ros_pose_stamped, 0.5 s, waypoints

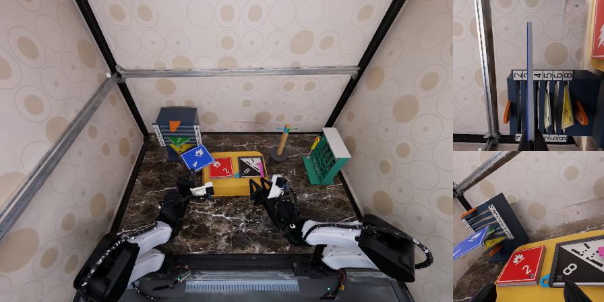R 270 -72 206, 93 37 2, 34 -83 -45, 55. L 326 202 199, 98 -21 3, 3 0 -100, 5. Camera -123 54 879, 64 0 -77, -1 -100 -1
right_pose: {position: {x: 0.2703, y: -0.0720, z: 0.2058}, orientation: {x: -0.700, y: 0.029, z: -0.650, w: 0.294}}
right_gripper: {position: 0.0550}
left_pose: {position: {x: 0.3261, y: 0.2025, z: 0.1989}, orientation: {x: -0.438, y: 0.542, z: -0.557, w: 0.452}}
left_gripper: {position: 0.0048}

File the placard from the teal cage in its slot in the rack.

right_pose: {position: {x: 0.2745, y: -0.0816, z: 0.2013}, orientation: {x: -0.612, y: -0.346, z: -0.711, w: -0.025}}
right_gripper: {position: 0.0560}
left_pose: {position: {x: 0.3284, y: 0.3057, z: 0.1842}, orientation: {x: -0.543, y: 0.451, z: -0.450, w: 0.546}}
left_gripper: {position: 0.0000}
